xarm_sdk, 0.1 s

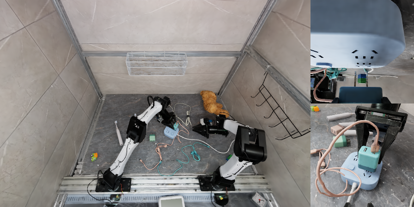R 303 -209 125, 20 94 -27, 98 -21 0, 17. L 355 -80 79, -38 -60 -71, 85 -53 -1, 41. Camera -121 67 886, 65 -1 -76, -1 -100 1
right.set_servo_cartesian([303.0, -209.4, 125.5, 179.8, -74.6, 78.0])
right.set_gripper_position(152)
left.set_servo_cartesian([355.4, -80.0, 78.9, -179.2, 45.2, 58.7])
left.set_gripper_position(364)

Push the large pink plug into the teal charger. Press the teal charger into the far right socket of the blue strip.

right.set_gripper_position(150)
left.set_servo_cartesian([357.1, -79.7, 81.6, -180.3, 44.8, 57.9])
left.set_gripper_position(0)
